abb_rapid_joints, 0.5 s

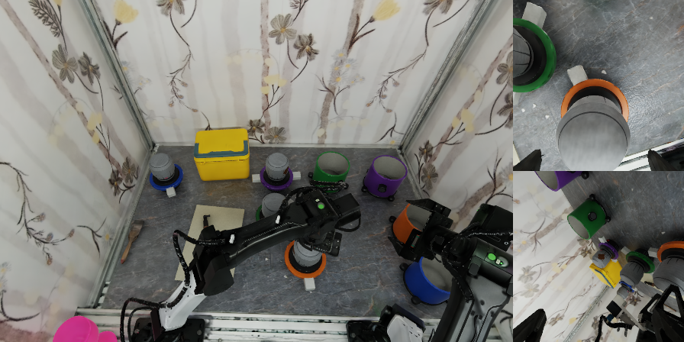R joints -36 48 66 -72 -43 86, 208 -311 305, 75 31 -58, -66 41 -62, 98. L joints -66 127 129 -83 -6 -46, 211 -102 175, 19 -8 -98, -34 -94 1, 99. Camera -133 39 920, 63 2 -77, 2 -100 -1
T_ROB_R: MoveAbsJ [-35.8,47.9,66.2,-72.3,-43.2,85.9], vmax, fine, tool0;
T_ROB_R: g_MoveTo 98.1;
T_ROB_L: MoveAbsJ [-65.5,126.7,128.8,-83.4,-6.4,-45.9], vmax, fine, tool0;
T_ROB_L: g_MoveTo 98.7;

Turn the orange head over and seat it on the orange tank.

T_ROB_R: g_MoveTo 99.2;
T_ROB_L: MoveAbsJ [-64.8,124.0,112.1,-69.7,-6.5,-45.2], vmax, fine, tool0;
T_ROB_L: g_MoveTo 99.2;
